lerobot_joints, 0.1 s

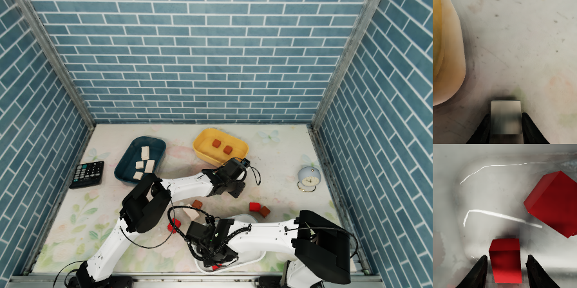R joints 70 87 46 -42 2 56, 92 -63 36, 6 10 -99, 25 -96 -8, 44. L joints -52 139 104 -17 -6 -7, 383 -158 20, 46 -42 -79, -68 -74 0, 36. Camera -133 -62 901, 64 -1 -77, 0 -100 1
{"right_j1.pos": 70.1, "right_j2.pos": 87.4, "right_j3.pos": 46.2, "right_j4.pos": -42.1, "right_j5.pos": 2.1, "right_j6.pos": 55.5, "right_grip.pos": 47, "left_j1.pos": -51.8, "left_j2.pos": 139.3, "left_j3.pos": 103.7, "left_j4.pos": -16.7, "left_j5.pos": -5.7, "left_j6.pos": -7.4, "left_grip.pos": 38}

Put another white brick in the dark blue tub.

{"right_j1.pos": 70.1, "right_j2.pos": 87.4, "right_j3.pos": 46.2, "right_j4.pos": -42.1, "right_j5.pos": 2.1, "right_j6.pos": 55.5, "right_grip.pos": 47, "left_j1.pos": -51.6, "left_j2.pos": 136.4, "left_j3.pos": 101.7, "left_j4.pos": -17.9, "left_j5.pos": -5.7, "left_j6.pos": -7.7, "left_grip.pos": 16}
